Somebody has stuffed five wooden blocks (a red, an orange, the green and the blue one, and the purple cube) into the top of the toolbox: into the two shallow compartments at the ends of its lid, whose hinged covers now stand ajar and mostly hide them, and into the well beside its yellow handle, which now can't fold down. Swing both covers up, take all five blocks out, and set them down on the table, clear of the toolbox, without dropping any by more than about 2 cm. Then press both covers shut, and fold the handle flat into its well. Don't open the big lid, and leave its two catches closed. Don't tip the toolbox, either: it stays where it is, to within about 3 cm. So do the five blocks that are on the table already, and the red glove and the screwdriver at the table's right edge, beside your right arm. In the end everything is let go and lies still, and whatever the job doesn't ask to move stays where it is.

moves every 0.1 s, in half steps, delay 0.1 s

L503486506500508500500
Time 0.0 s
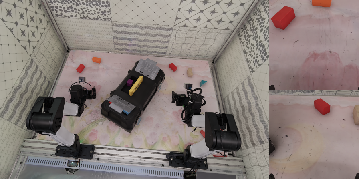C560 R578716372491541591600506508093 L430723383500550587600502499094

L508472510500516500500
L512442519499530501493
L517410532503540503493
L525396536503550503492
L533406527497558503500
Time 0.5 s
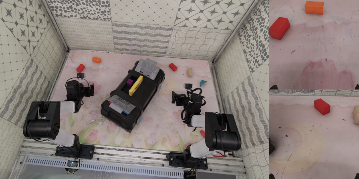C560 R578716372491541591600506508093 L431714387510549587599502487086

L542424513490562502493
L546430506489562503495
L554432497490564502494
L558434493490564502500
L563444487490564502494
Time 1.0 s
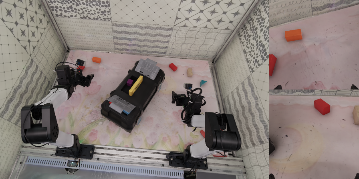C560 R578716372491541591600506508093 L436696393537550579590503456077

L567456482489562501495
L574468472489562501494
L580472468489562501500
L589472461490562499495
L594474458493562499500
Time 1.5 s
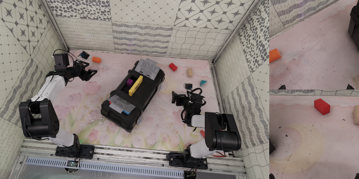C560 R578716372491541591600506508093 L447686393560553560570504428068

L597480453493560499495
L597484450491560498500
L572490459491544498500
L569488460494544497500
L573486458494544497500
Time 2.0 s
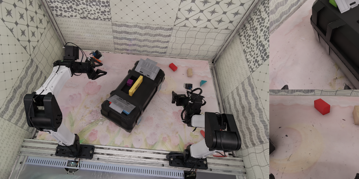C560 R578716372491541591600506508093 L464682388575555536542502409063

L561484466494538497500
L569484462494542497494
L571484457493544496494
L560486463493536496500
L563486460493538496500
